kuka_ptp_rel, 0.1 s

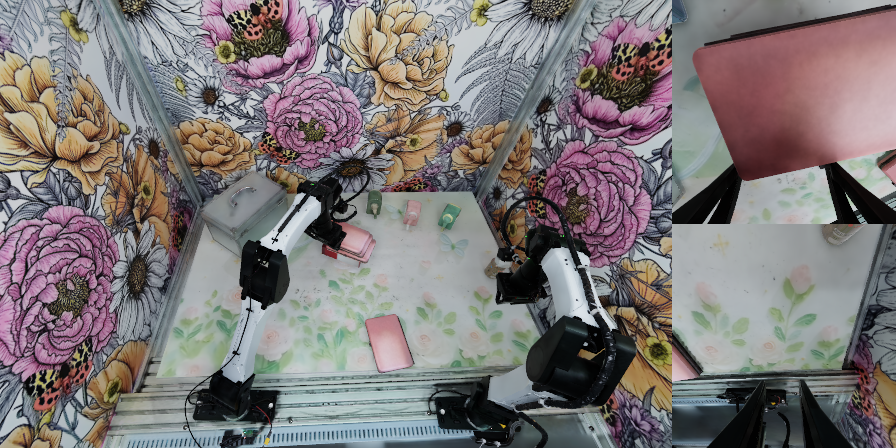R joints -20 87 78 -80 0 -22, 243 -393 151, 0 0 -100, 1 -100 0, 33. L joints -24 137 136 -80 5 10, 447 96 110, 10 -13 -99, -56 -82 5, 80. Camera -130 66 885, 64 0 -76, 3 -100 2

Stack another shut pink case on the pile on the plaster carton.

R: GRIP(31.6)
L: PTP_REL {A1 -0.01, A2 -0.04, A3 -0.05, A4 0.06, A5 -0.06, A6 0.06}
L: GRIP(69.0)
